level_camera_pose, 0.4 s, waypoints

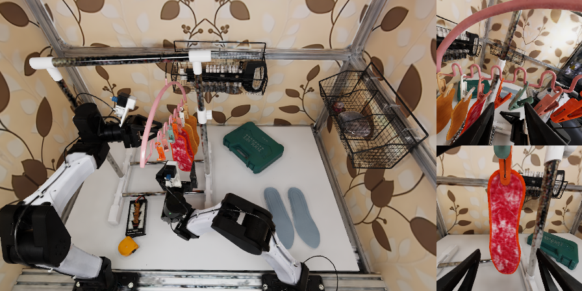R -134 667 461, 8 -12 99, 100 -3 -9, 87. L -188 503 479, 99 0 11, 10 -35 -93, 49. Camera 887, 0 77 64, 100 0 0
R466667365508488599600497491087 L453626370599500511510465407049

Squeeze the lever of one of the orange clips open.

R465668365508486599600499492088 L455625373599500511510466407050
